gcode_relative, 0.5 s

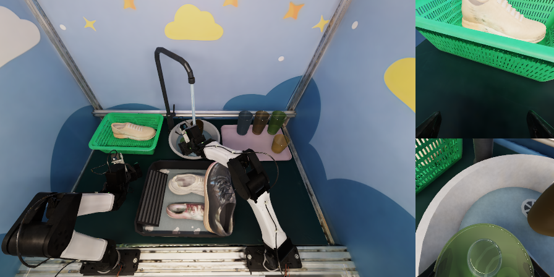R 505 48 60, 60 41 -68, 57 -82 0, 72. L 365 335 57, 84 26 -47, 30 -95 2, 96. Camera -59 -40 794, 63 -3 -77, -2 -100 2

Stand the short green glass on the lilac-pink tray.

T1 G91 G1 X-6.8 Y-5.0 Z71.0 A-0.1 B0.2 C0.0 S67.2
